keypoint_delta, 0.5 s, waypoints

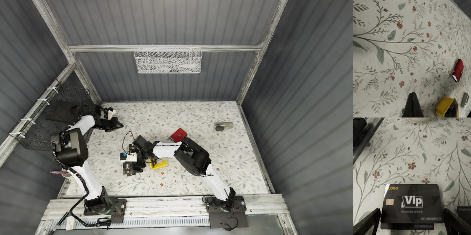R -273 851 328, -71 67 -19, -25 1 97, 84. L -367 787 566, 55 73 40, 80 -60 0, 0. Camera 886, 0 78 63, 100 1 0

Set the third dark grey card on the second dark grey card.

R499521495501497502502501493 L500500500500500500500500499
